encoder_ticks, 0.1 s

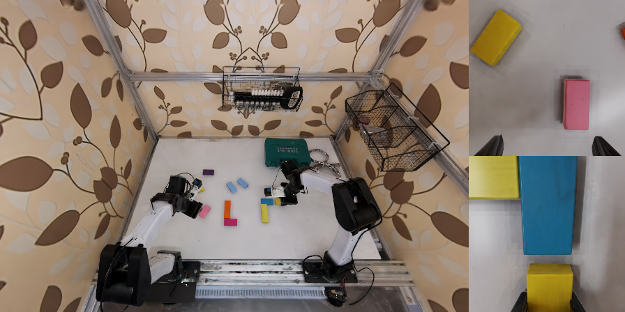R joints 20 106 64 -45 -10 -69, 303 -165 16, 1 19 -98, 100 -1 1, 29. L joints -5 67 38 -38 10 22, 250 255 75, 36 -20 -91, -48 -88 0, 73. Camera -127 59 889, 63 1 -77, 1 -100 -1
2274,3249,2779,1541,1940,1265,29,1989,2815,2481,1614,2158,2296,73

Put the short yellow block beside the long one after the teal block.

2282,3252,2787,1539,1927,1269,0,1989,2815,2481,1614,2158,2296,72
